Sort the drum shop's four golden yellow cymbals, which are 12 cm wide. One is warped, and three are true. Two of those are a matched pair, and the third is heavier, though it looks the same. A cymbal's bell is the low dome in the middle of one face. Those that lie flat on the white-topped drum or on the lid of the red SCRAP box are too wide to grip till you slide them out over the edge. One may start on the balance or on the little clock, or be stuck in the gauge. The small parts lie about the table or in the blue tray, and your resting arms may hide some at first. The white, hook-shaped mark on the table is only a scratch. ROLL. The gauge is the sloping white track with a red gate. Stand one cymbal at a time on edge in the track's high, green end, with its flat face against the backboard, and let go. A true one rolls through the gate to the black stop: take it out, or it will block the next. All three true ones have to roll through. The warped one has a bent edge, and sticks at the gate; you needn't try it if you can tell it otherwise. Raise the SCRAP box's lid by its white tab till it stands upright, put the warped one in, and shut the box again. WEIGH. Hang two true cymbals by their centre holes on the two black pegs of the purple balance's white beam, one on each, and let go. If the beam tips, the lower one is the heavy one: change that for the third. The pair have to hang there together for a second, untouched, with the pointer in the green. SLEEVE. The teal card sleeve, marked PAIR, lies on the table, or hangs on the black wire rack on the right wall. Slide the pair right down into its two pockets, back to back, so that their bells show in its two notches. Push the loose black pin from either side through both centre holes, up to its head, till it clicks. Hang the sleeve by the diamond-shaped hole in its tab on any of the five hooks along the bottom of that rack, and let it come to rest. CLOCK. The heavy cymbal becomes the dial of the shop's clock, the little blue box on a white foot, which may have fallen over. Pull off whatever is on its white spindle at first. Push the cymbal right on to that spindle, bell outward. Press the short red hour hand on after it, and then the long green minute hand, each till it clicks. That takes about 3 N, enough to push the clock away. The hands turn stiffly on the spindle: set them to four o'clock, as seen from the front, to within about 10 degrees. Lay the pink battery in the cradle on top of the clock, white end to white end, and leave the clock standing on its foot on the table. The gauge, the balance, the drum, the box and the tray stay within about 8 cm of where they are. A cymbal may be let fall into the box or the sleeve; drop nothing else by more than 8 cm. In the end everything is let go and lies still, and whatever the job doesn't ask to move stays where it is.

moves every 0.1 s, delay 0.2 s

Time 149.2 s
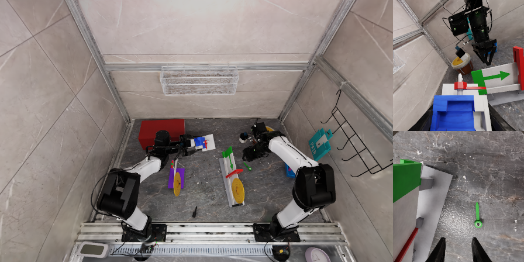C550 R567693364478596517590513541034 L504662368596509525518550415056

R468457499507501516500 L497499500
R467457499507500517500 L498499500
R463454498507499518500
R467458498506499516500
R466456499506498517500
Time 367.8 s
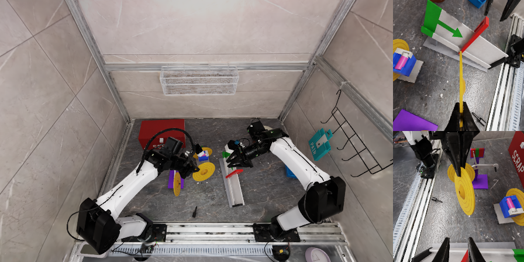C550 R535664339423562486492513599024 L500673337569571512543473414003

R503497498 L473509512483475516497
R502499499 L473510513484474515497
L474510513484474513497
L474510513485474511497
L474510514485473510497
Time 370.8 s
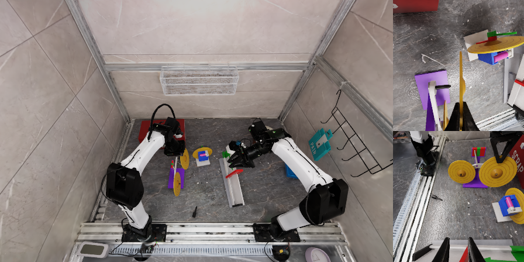C550 R536663338424563487491511599024 L479684363531595511595470493003

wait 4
L501501501
L500501502
L499502503
L498502503501500501497
L498501503
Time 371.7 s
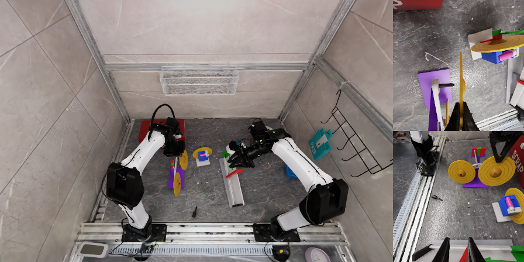C550 R536663338424563487491511599024 L478684363529595510596471494003

L498501503
L499501503
L499500503
L499500503
L499500503
L500500503
L500500502
hold
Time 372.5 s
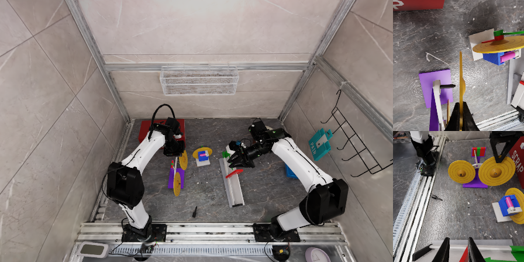C550 R536663338424563487491511599024 L478684363528595510596472494003

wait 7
L499500500
hold
hold
hold
L499500499
L498501499
L497501499
L496501499500501501497
L495501499499500502497
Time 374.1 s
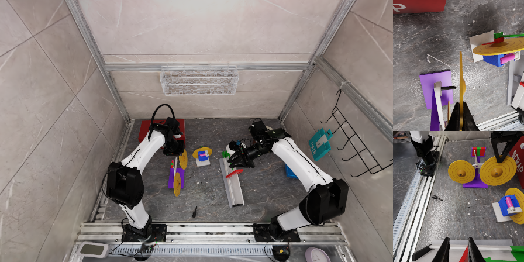C550 R536663338424563487491511599024 L477684364528595511596472494003

L495502498
L494501498499500503497
L493502498499500503497
L491502497499500503497
L491502498499500503497
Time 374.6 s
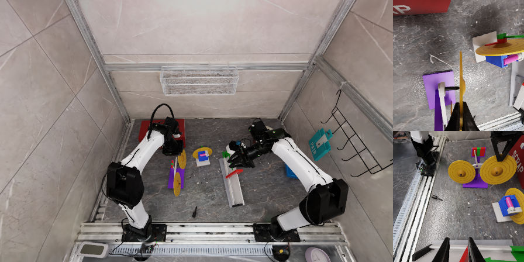C550 R536663338424563487491511599024 L476685364527596511596474494003

L490502499499500503497
L492501499
L494501499
L497501499
L498501499
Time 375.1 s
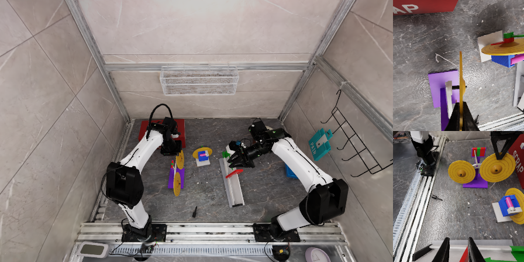C550 R536663338424563487491511599024 L473685364525596511597476494003

L498501498
L498501498
L499501499
L499500499
hold
hold
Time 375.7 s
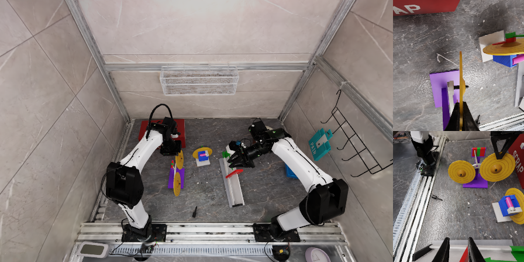C550 R536663338424563487491511599024 L473685364524597511597477494003

hold
hold
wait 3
L501500500501500500521
L501500500501500500521
L501500500501500500516
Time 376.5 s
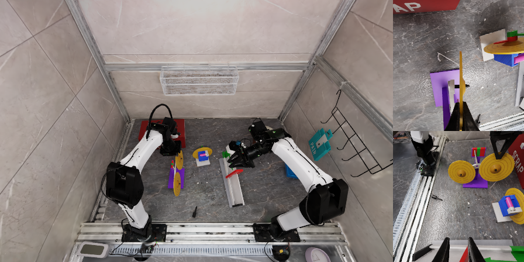C550 R536663338424563487491511599024 L472685364524597510597477494007

hold
L499499497499500501500
L498499494
L496492492497500501500
L495486489497500501500
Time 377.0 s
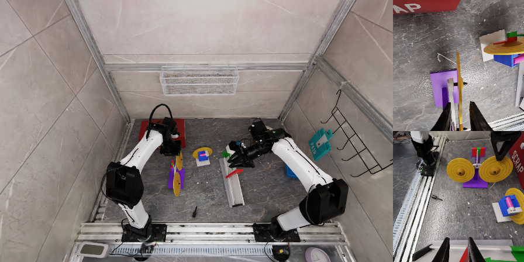C550 R536663338424563487491511599024 L472685364523597510597477494023

L493477491
L492473493
L490471491501497501500
L490473487502495501500
L492480471502494501500
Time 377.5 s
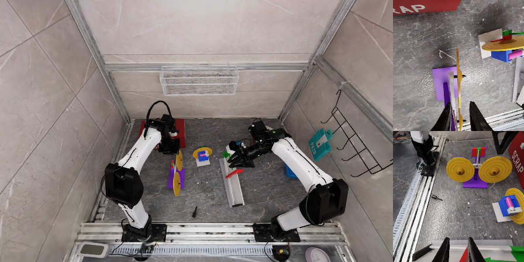C550 R536663338424563487491511599024 L471678363523597510597477495023

L493482460502494501500
L494486453501494501500
L498495452500494501500
L500503452499494501500
L499508454499493502500
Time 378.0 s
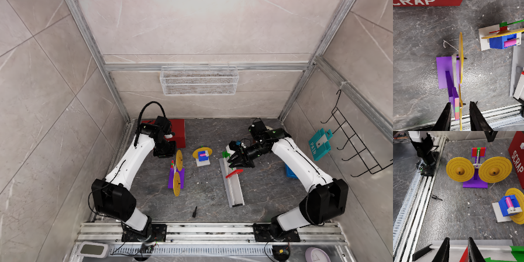C550 R536663338424563487491511599024 L469671351522596515597478499023

L501510462500495502500
L503511470501496502500
L504513477501497502500
L504512482501498502500
L502509486501498502500
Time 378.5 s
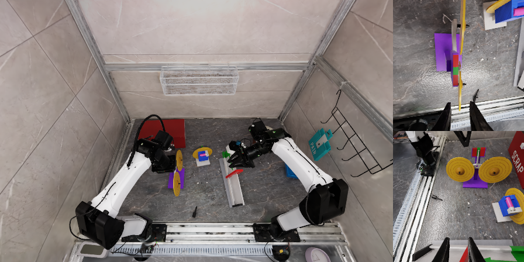C550 R536663338424563487491511599024 L469675336520597514598480501023

L501506490501498502500
L501505491
L501506491500499501500
L501506490500500501500
L501506490
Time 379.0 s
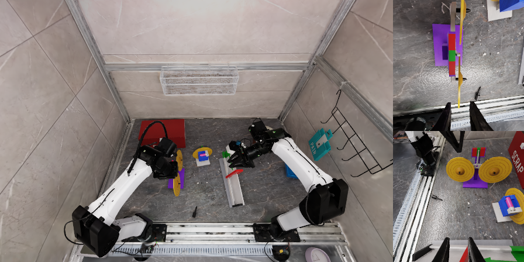C550 R536663338424563487491511599024 L470678331518597514598482501023

L501506490500501501500
L501505492
L500504495
L499502496
L499502497
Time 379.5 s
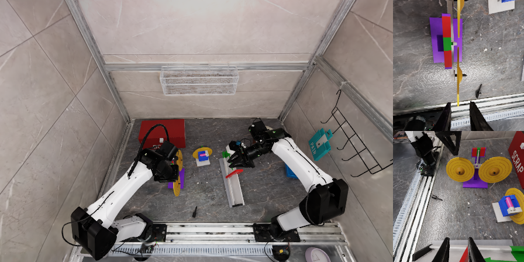C550 R536663338424563487491511599024 L471680328518598513598482499023

L499501497
L499502497
L499501497
L499501498
hold
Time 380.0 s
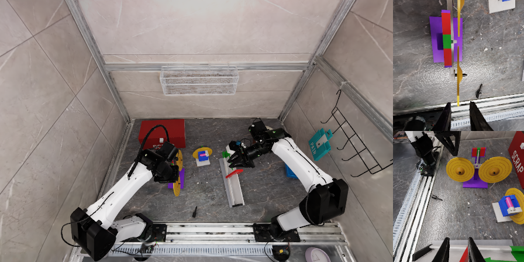C550 R536663338424563487491511599024 L471680327517598513598483499023

hold
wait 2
L501501502
L502502504501501500500
L502505505
L502509505502501500500
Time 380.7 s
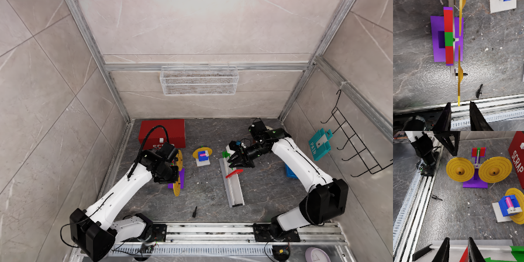C550 R536663338424563487491511599024 L471680327517597514598483500023

L503514504
L503516505
L504515505
L504514505501501500500
L503512503
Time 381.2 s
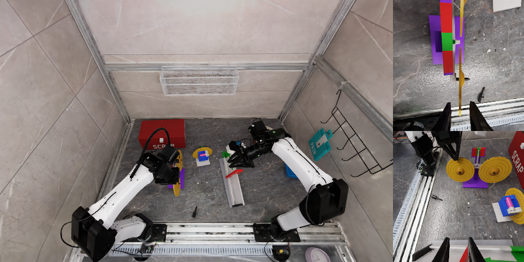C550 R536663338424563487491511599024 L471685328517598514599483499023

L502510502500501500500
L501507502
L501504501
L501502501
L500502501
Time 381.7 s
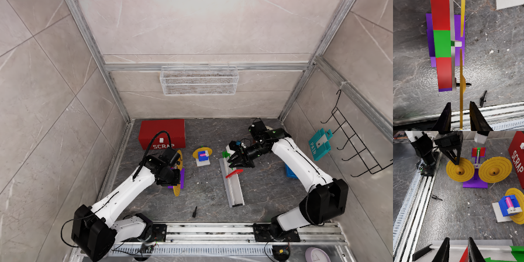C550 R536663338424563487491511599024 L472689328517597515599483499023

hold
hold
L500502500499501501476
L500502500499500501476
L500502500499500501493
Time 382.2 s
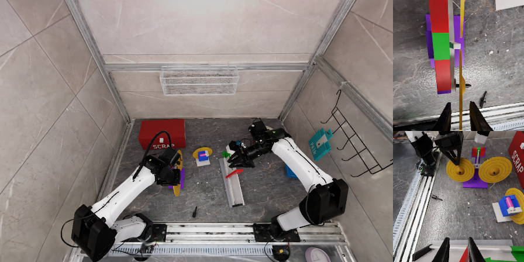C550 R536663338424563487491511599024 L472689328517597515599483498015

hold
hold
hold
hold
hold
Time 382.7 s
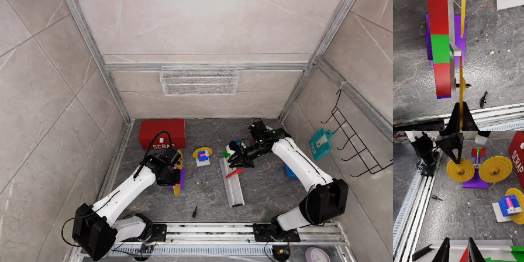C550 R536663338424563487491511599024 L472690328516598514599484498003

hold
L501499500
L503499500499500498497
L505498500
L509496500500501496497
L512495500500501494497
L515494500500501493497
L517493500500501492497
L516493500500501492497
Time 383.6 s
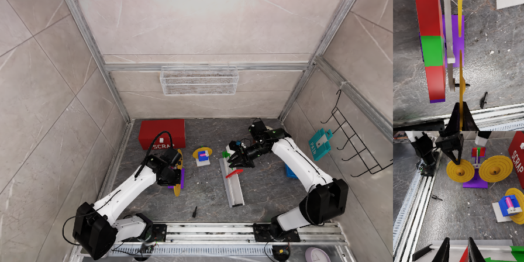C550 R536663338424563487491511599024 L473690328517598514599484498003

L514494499500501493497
L511492497498500495497
L508491494497499496497
L510482495497499496497
L511475496498499497497
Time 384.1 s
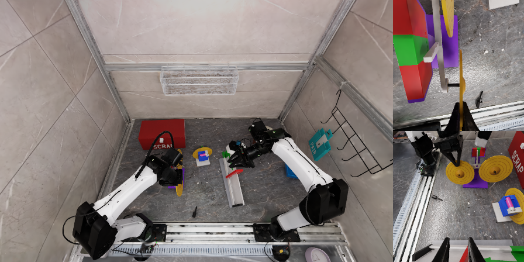C550 R536663338424563487491511599024 L476689328519597514598481497003

L512474499499500496497
L512476502501500496497
L507484502501500497497
L505489501500499497497
L503493501
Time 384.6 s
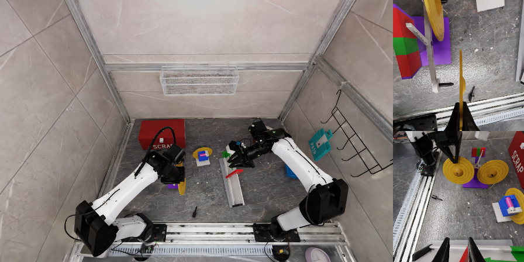C550 R536663338424563487491511599024 L479682328521597514598479496003

L504494501500499497497
L504493502501499497497
L504493503501499497497
L504493503501499497497
L503495502
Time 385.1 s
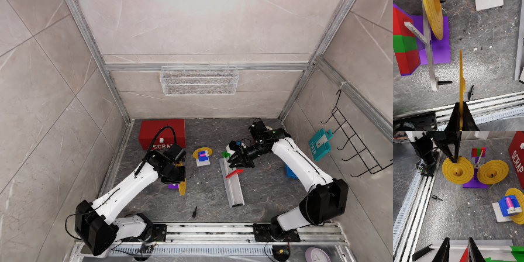C550 R536663338424563487491511599024 L479682328522597513598479497003

L501498501
hold
hold
hold
L502496498502502499497
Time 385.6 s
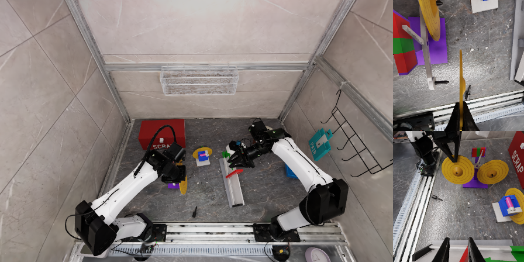C550 R536663338424563487491511599024 L480681328524596513597477497003

L505492495503503497497
L505483485508509494497
L505475476513515491497
L500477469516519490497
L495486467517521491497
L494496471516522492497
L497500475516523492497
L501500482517524491497
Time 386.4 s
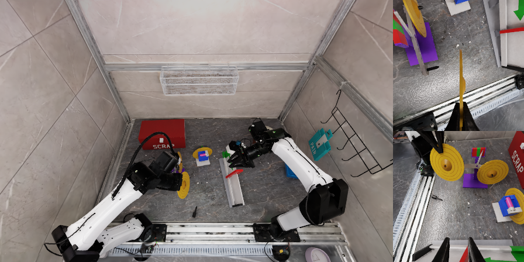C550 R536663338424563487491511599024 L480672318538589524591467476003

L505500486518525490497
L508500492519525489497
L510499497520524488497
R499500500 L512498504522524487497
L514497509523524487497
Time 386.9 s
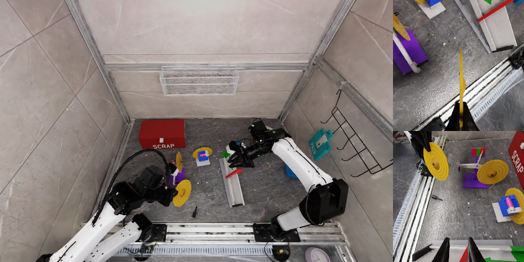C550 R536663338424563487491511599024 L477672309556578528576464446003

R491499500499498502500 L516495516525524486497
R484499501499496504500 L518493520527525485497
R471502501497492506500 L519496525526524485497
R460505499495488508500 L519500528525523486497
R456506499494487508500 L518503529522521487497
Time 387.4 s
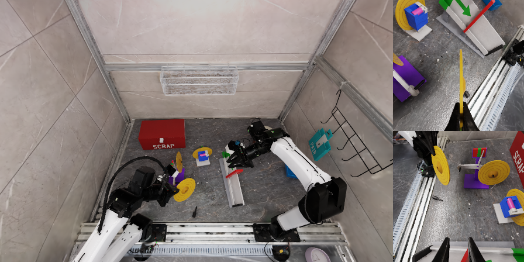C550 R534663338423562484489512599024 L479675313570565529561468428003

R456508497494488507500 L514502521517516490497
R459507495495489506500 L511497513514512492497
R463506493496490506500 L508495506510508494497
R469505494496491505500 L506496503507506495497
R478502496497494504500 L504499502505504496497
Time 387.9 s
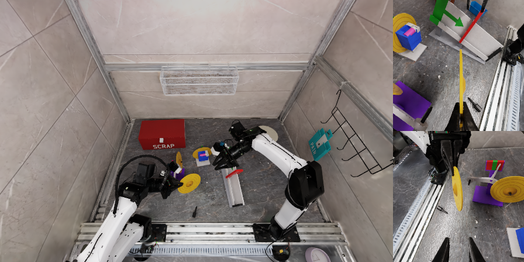C550 R517669337424555465471519594024 L482679322580554526546473415003

R482502496497495503500 L503500501504504497497
R485502495498496502500 L503500500504503497497
R485503495498496502500 L503500500504503497497
R486504495498496502500 L503499500503503497497
R488504496498497501500 L503500500503503497497
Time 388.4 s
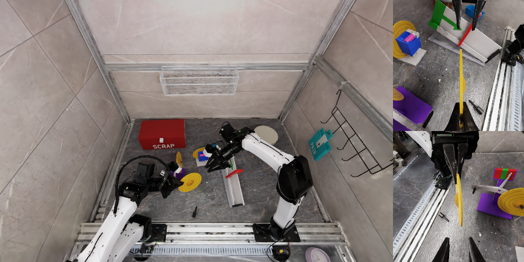C550 R511671336425552458465522591024 L483678322581553526544474414003

R488503497499497501500 L502499501503503498497
R489502497499497501500 L501499500503502498497
R488502497498497501500
R491502497498497501500
R493501497
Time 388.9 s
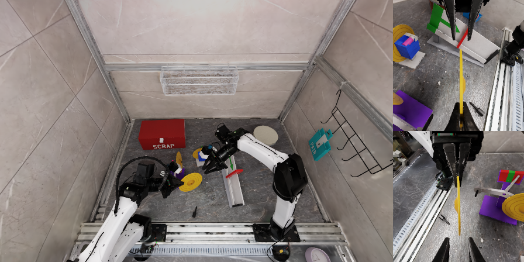C550 R508673335427551455462523589024 L483678322583551525542475413003

R496500497
R497498497
R497498496
R497499496
R498500496
